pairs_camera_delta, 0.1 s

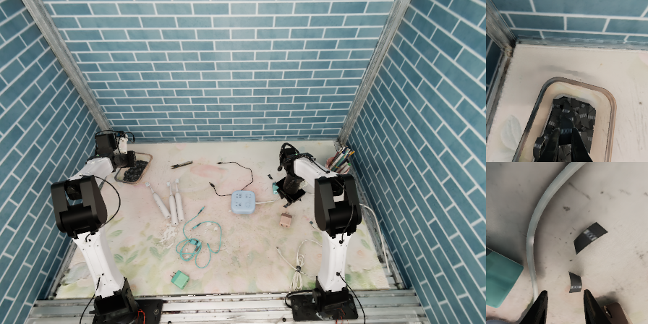R 178 155 986, -4 64 77, 63 61 -48, 36. L -490 -16 1046, -6 -8 99, 100 -7 5, 13. Camera 881, 0 -65 -76

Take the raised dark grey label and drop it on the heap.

R: position x=+9 y=+12 z=+4 rotation rx=-1.1 ry=+1.3 rz=-1.7 grip=+1 | L: position x=+2 y=+18 z=+20 rotation rx=-1.2 ry=+1.2 rz=+1.5 grip=-13
